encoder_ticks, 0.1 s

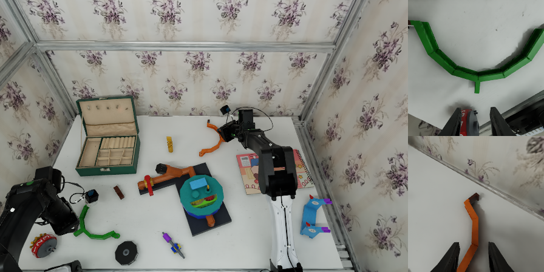R joints 6 142 108 -5 -24 -18, 626 -162 52, 66 49 -57, 59 -81 0, 34. L joints 16 69 46 -65 -1 63, 173 358 79, 3 3 -100, -72 -69 -4, 33. Camera -113 -62 867, 65 -1 -76, 0 -100 2
2113,3666,3272,1988,1775,1840,34,2232,2833,2574,1306,2037,2762,33

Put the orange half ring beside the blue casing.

2113,3666,3272,1988,1775,1840,34,2246,2850,2563,1312,2047,2805,33
